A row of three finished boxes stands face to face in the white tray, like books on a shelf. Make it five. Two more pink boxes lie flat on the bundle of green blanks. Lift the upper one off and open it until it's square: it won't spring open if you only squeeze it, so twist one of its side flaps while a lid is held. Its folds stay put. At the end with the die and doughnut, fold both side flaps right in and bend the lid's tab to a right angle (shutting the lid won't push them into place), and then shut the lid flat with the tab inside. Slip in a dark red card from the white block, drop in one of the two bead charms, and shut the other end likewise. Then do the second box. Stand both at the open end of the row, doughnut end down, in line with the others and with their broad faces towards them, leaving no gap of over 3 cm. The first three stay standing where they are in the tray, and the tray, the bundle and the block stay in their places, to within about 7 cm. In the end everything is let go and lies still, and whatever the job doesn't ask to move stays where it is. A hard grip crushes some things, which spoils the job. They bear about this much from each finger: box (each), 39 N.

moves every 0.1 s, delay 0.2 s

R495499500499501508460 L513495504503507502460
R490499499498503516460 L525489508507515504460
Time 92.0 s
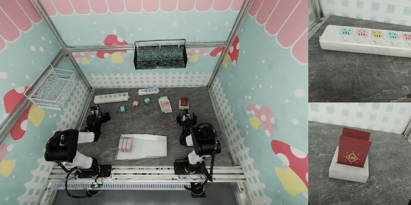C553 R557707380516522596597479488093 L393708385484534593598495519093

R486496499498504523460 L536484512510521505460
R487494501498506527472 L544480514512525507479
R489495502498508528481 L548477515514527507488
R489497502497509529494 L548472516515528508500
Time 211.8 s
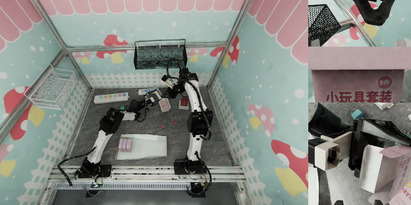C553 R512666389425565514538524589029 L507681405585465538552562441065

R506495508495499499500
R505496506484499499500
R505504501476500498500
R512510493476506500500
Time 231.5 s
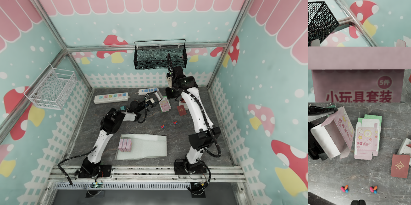C553 R522656381482586547594501534000 L506684405585465539552562441064

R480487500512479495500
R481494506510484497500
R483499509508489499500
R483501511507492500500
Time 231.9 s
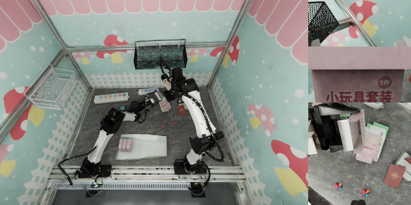C553 R519653377477584550584491553000 L506684405585465539552562441064

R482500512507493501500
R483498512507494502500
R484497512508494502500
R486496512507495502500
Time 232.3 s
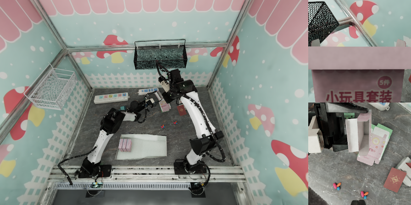C553 R517656377476584549580488558000 L506684405585465539552562441064

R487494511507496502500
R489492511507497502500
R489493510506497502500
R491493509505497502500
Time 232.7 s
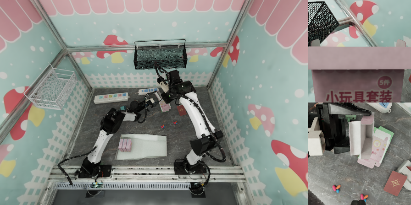C553 R515656378475583550579487560000 L506684405585465539552562441064

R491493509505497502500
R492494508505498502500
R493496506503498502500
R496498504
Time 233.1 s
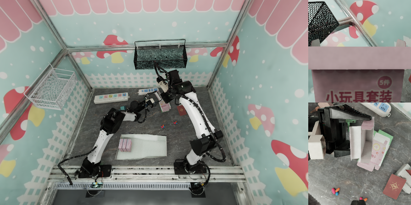C553 R514656379474582552578486561000 L506684405585465539552562441064

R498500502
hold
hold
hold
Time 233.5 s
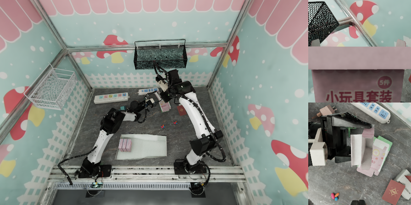C553 R513654380472580553577486562000 L506684405585465539552562441064

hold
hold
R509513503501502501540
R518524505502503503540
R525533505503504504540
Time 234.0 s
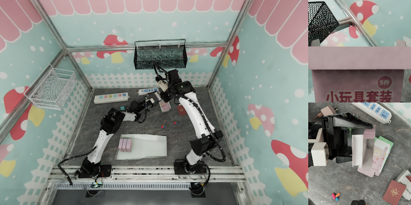C553 R512655381472580553577486562016 L506684405585465539552562441064

R528528507505504506540
R525520509509503508532
R523518510510503508513
R522520511510503507500
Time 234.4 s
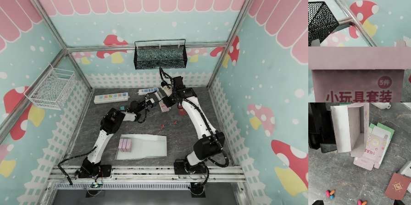C553 R522670381473581553581490557078 L506684405585465539552562441064

R521522512510503507500
R521522512510503506500
R522523512510503506500
R521521513511504505500
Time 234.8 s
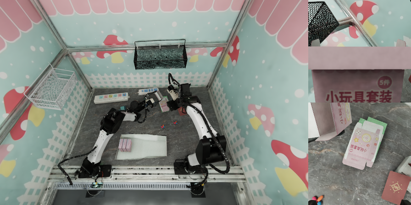C553 R529680383471577556584493553078 L506684405585465539552562441064

R521521514512504505500
R520521514512505504500
R521522514513505504500
R521522514513506503500
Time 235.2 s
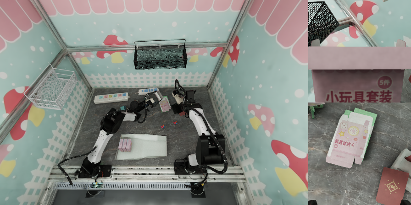C553 R537692386472574561588494548078 L506684405585465539552562441064

R523525512512507503500
R523527510512508503500
R523527508511508503500
R516517507509506502500
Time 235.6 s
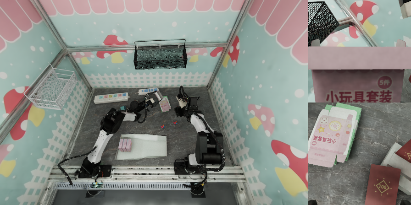C553 R545703388475567570591492540078 L506684405585465539552562441064

R514509505510506502500
R512505502510505502500
R513510497508506502500
R512510496506505502500
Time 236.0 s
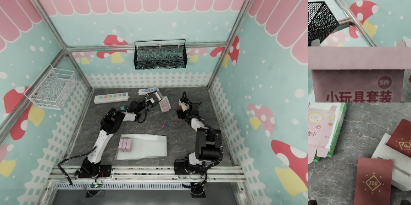C553 R550710388479562576593490534078 L506684405585465539552562441064

R510507497505505502500
R509505498505504501500
R507506497504504501500
R507508497503504501500
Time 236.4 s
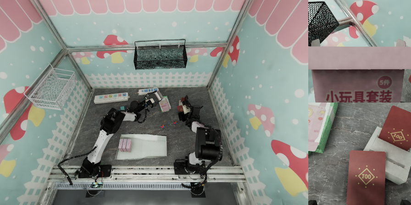C553 R552713387481559579595489531078 L506684405585465539552562441064

R508508496502504502500
R509508496502504502500
R507505497502504501500
R504504497501503501500
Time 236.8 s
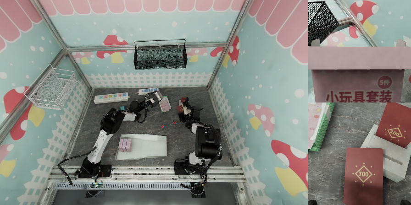C553 R554714387482557580595489529078 L506684405585465539552562441064

R502502498
R502502497
R502503497
R502503497
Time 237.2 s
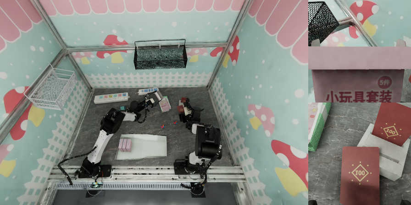C553 R555715387483556581596489527078 L506684405585465539552562441064

R502503497
R502502498
R502501499
R502499500
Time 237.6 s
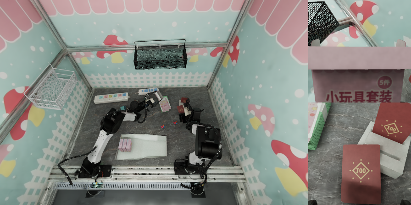C553 R555716386483556581596490527078 L506684405585465539552562441064

hold
hold
hold
R501507505
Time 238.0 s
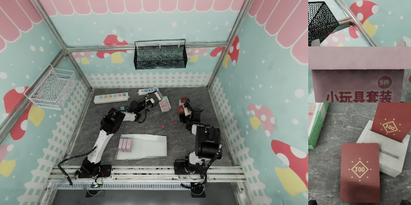C553 R555716386484556581596490526078 L506684405585465539552562441064

R501515509499500500500
R501515508
R501514510
R501508513
R501508514502500500500
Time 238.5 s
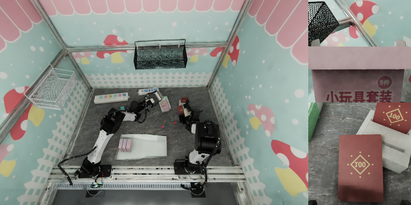C553 R555721386484558580596491526078 L506684405585465539552562441064

R500507514
R499501515
R499499516503500500500
R499498514
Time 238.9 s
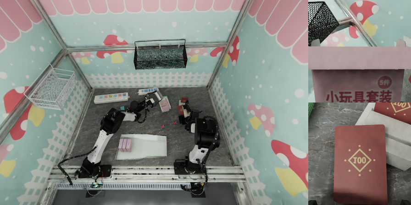C553 R556726388485559579596492525078 L506684405585465539552562441064

R499499513
R498501512
R497502513
R497500511
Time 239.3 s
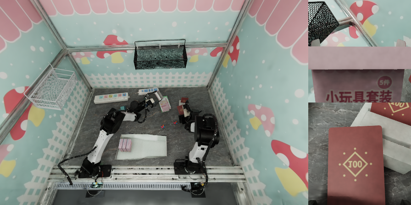C553 R556727389485559580597491524078 L506684405585465539552562441064

R497500508
R497500506
R497500506
R497500505
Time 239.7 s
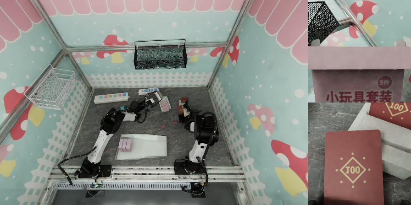C553 R556727391486557581597491524078 L506684405585465539552562441064

R497500505
R498500504
R498500503
hold
hold
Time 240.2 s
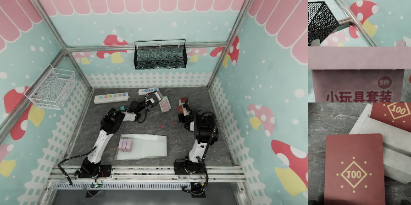C553 R556727392485557581597491524078 L506684405585465539552562441064

hold
hold
hold
hold
hold
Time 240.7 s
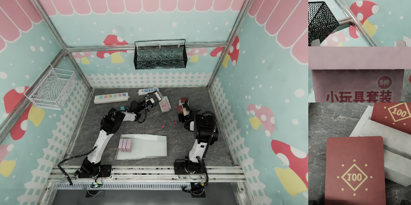C553 R556727393485557581597491525078 L506684405585465539552562441064

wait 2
R501501500
R501503500
R500503500500500500495
R500503499500500500495
R501503498500500500495
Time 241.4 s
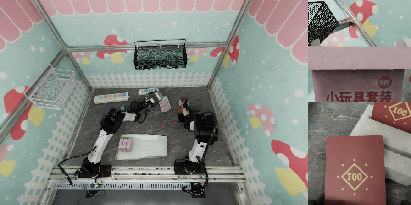C553 R556727393485557581597491525078 L506684405585465539552562441064

R500503498500500500495
R500502498500500500495
R500502498500500500495
R500502498499500500495
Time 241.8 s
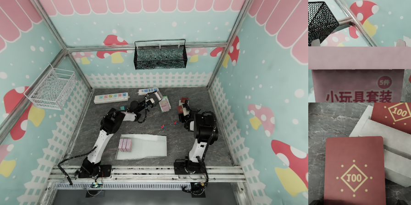C553 R556727393485557581596491525069 L506684405585465539552562441064

R500502498499500500495
R500502498499500500495
R500502498500500500495
R500502498500500500495
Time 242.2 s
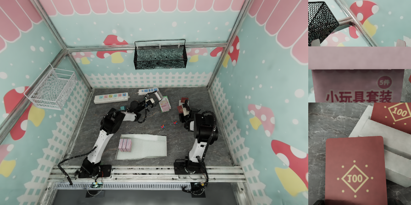C553 R556728393485557581596491525063 L506684405585465539552562441064

R500502498499500500495
R500502498499500500495
R500502498499500500495
R500502498499500500495
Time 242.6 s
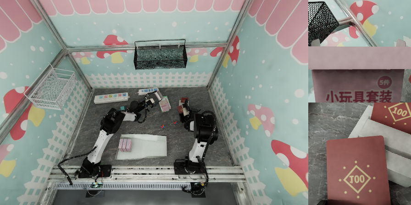C553 R556728393485557581596491525058 L506684405585465539552562441064

R500502498499500500495
R500502498499500500508
R500502498
R500502498
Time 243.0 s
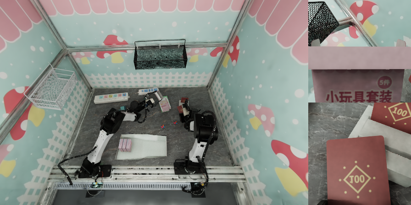C553 R556728393485557581596491525057 L506684405585465539552562441064

R500502498
R500502498
R500502498
R500502498
R499502498
R499502498
R500502498
R500501499
R500501499
R499501499
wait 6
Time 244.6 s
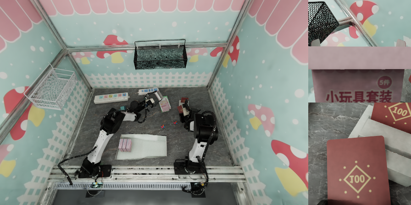C553 R556728393485557581596491525057 L506684405585465539552562441064

R500490494500500500506
R501478488
R497466487499500504500
R494453494501501507500
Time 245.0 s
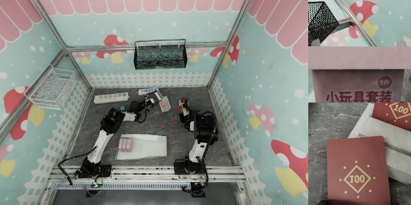C553 R555728391485559579596491525057 L506684405585465539552562441064

R489454507500502514500
R484458517497502521500
R479461523496503525500 L500500500502504501500
R476462522495503527500 L500501500503506502500
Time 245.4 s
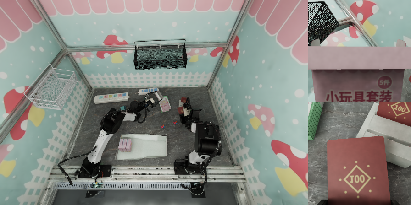C553 R554720386482564575597499524057 L506684405585465539552562441064

R473462518493503527500 L500501500504509503500
R472461517492503527500 L500503500503510504500
R472460516492504527500 L499509502502511505500
R472460514491504527500 L499515503501511507500
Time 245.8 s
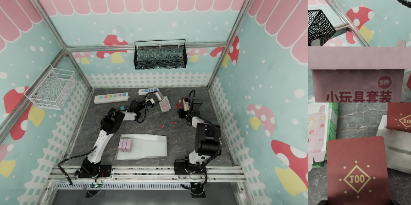C553 R548713389471566569596523518057 L508681404587464532549565441064

R472461511489505527500 L500519503500511507500
R472460510489505526500 L501524503498511508500
R472459508488505526500 L501529504497512508500
R472459506487504526500 L501530504497512508500
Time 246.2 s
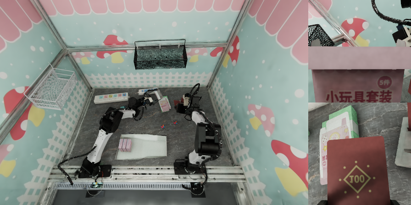C553 R541703391458567561587548506057 L507677403591464520540571442064

R473459504486504525500 L501529504497512508500
R473458503486505524500 L500529504497511509500
R473457500485505524500 L500527504496508507500
R473456499485505523500 L500527505494506506500
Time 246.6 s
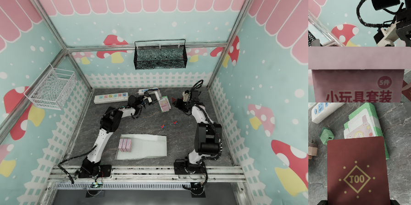C553 R535695390449567553577564493057 L507678403594468511532574441064

R474456497484505523500 L500527506493503505500
R474455495484504523500 L500527507493502504500
R474455493483504522500 L499526508493501503500
R474455492482504522500 L499525508493501503500
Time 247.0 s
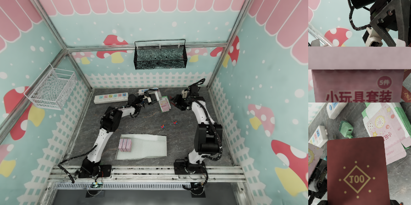C553 R528684388438565544561575473057 L507679402595471505527576441064

R474454490481504521500 L499522507494500503500
R475455488481505521500 L498513505496500502500
R477454486480505520500 L499503502
R478456485481504519500 L500498500
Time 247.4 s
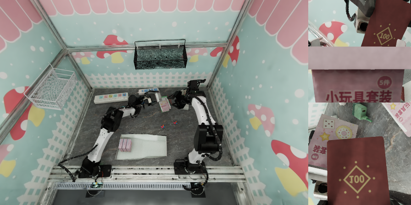C553 R523675384431563536547577457057 L507685404596473506524573437064

R483463491487503515500 L501498499
R481469492488502514500
R480474494488502513500
R479473496490502512500
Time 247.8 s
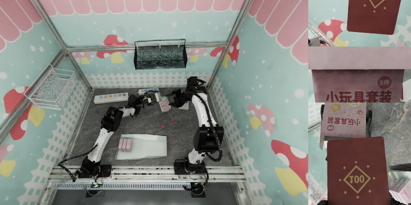C553 R518665379424559528534572439057 L507685404596474506524573436064

R483475499494501511500
R485481505498500509500
R486486509502500507500
R485489511504499506500
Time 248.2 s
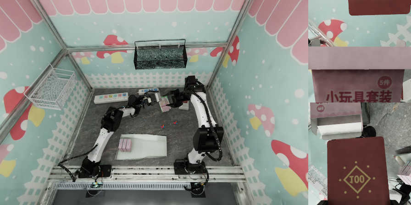C553 R514662375421557521526564428057 L507685404596474506524573436064

R486489513506499505500
R487492514506499505500
R487494514506499504500
R488496514506499504500
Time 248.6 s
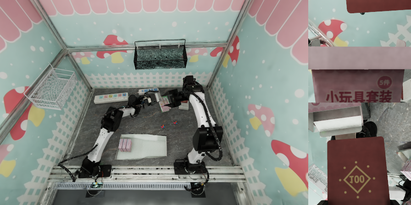C553 R511662375420556521525563427057 L507685404596474506524573436064

R491495513506500504500
R494494513506500504500
R495492512506500503500
R495491511507499503500
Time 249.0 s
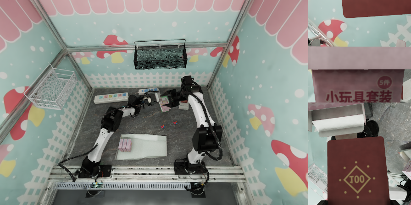C553 R509663376419556520525563426057 L507685404596474506524573436064

R495491511507499503500
R495491510506499503500
R496493508505499503500
R497494505504499502500
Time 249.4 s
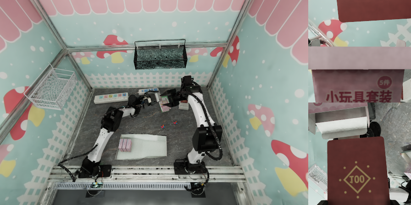C553 R509662377419555522524565428057 L507685404596474506524573436064

R498494503503499501500
R499496501
R500497500
R500497500
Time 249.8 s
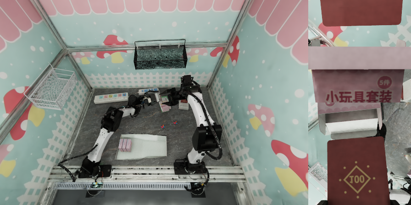C553 R508662379418553523524567430057 L507685404596474506524573436064

R500497500
R500498500
hold
hold
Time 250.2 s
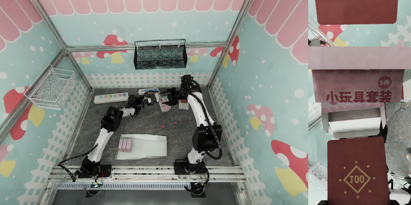C553 R508661379418552523523568430057 L507685404596474506524573436065

hold
hold
hold
hold
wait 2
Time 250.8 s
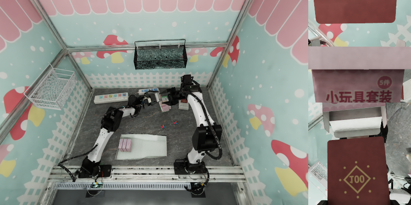C553 R508661379418552523524568430057 L507685404596474506524573436065

hold
R500503500505500502500
R499506501510499504500
R499507500513499505500
R500500500512499504500
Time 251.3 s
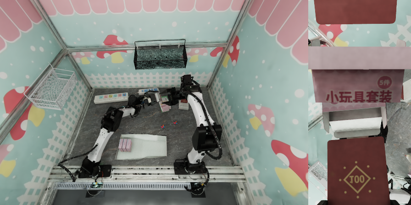C553 R508662379418552523524568431057 L507685404596474506524573436065

R500490501511500503500
R501489502508501502500
R501493500506501502500
R502495499504501502500
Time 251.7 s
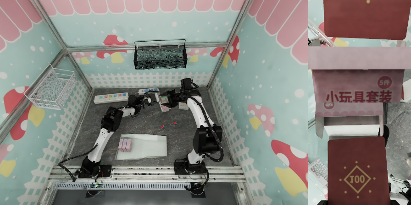C553 R507664379416548526523574437057 L507685404596474506524573436065

R502496497503501501500
R501495497
R500496498
hold
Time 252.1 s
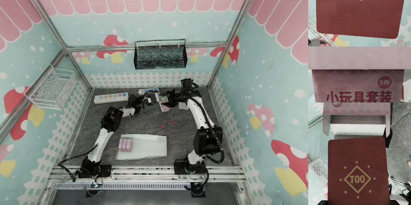C553 R507663379416547527522576439057 L507685404596474506524573436065

R500502500
R500503500
hold
hold
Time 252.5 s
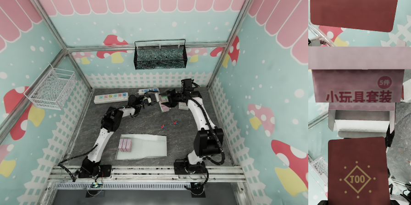C553 R507662379416546528522577440057 L507685404596474506524573436065

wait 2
R500503502498500500500
R500506503
R500507503
R500510504496500500500
R500513506495500500500
R500513506495500500500
R500511505496500500500
R500507503
R500506503
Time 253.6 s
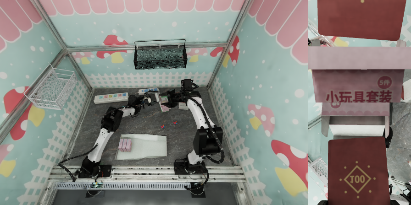C553 R507664379416546527522575438057 L507685404596474506524573436065

R500506503
R500506503
R500505503
R501505502
R501503501
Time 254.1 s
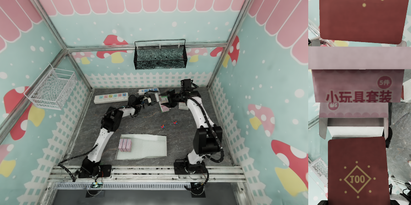C553 R507665380415546526522575437057 L507685404596474506524573436065

R501502501
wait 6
R501498502502500499500
R501497505503500499500
R501497505503500499500
R501496504503500499500
R501495503504500500500
